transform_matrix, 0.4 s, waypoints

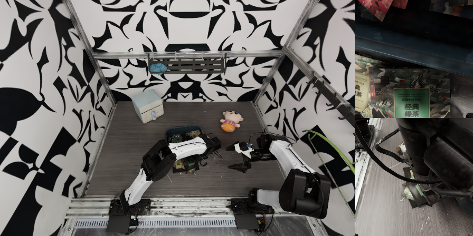R 183 -189 185, 7 91 -40, 100 -8 0, 86. L 241 -14 50, 20 24 -95, 36 -92 -16, 86. Camera -124 71 883, 63 -1 -78, -1 -100 0
right matrix: 0.034 0.997 0.073 0.183 0.400 -0.081 0.913 -0.189 0.916 -0.002 -0.401 0.185; gripper: 0.086
left matrix: 0.913 0.358 0.196 0.241 0.308 -0.919 0.244 -0.014 0.268 -0.163 -0.950 0.050; gripper: 0.086

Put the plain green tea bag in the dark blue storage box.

right matrix: 0.037 0.997 0.073 0.183 0.400 -0.081 0.913 -0.189 0.916 -0.005 -0.402 0.185; gripper: 0.088
left matrix: 0.913 0.360 0.193 0.238 0.310 -0.919 0.244 -0.003 0.265 -0.163 -0.950 0.015; gripper: 0.088
